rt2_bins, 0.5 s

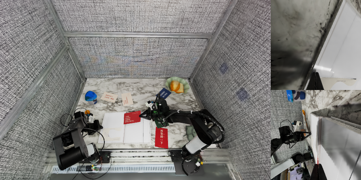R 250 -8 98, 5 91 -41, -2 -41 -91, 1. L 195 294 20, 30 -49 -82, 35 -74 57, 0. Camera -141 52 868, 64 -2 -77, -2 -100 2

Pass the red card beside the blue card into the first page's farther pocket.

0 130 134 126 128 128 128 255 128 128 129 128 128 128 255
